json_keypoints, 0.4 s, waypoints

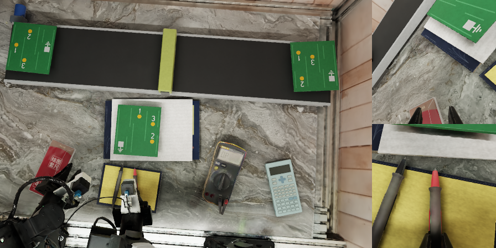R 138 9 32, 61 10 -79, 13 -99 -2, 12. L 201 175 103, 78 -19 -59, -56 -63 -54, 26. Camera 252 -144 981, 11 2 -99, 7 -100 -1
{"right": {"points": [65.0, -3.0, 126.0, 136.2, 24.3, 32.0, 140.4, -7.1, 31.4]}, "left": {"points": [107.0, 197.2, 174.1, 188.2, 160.4, 90.6, 213.8, 189.2, 115.3]}}

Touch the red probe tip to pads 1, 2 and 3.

{"right": {"points": [66.8, 0.2, 124.5, 139.4, 31.3, 31.1, 145.3, -15.6, 32.0]}, "left": {"points": [113.0, 201.2, 174.2, 196.9, 154.5, 98.3, 224.3, 177.3, 129.4]}}
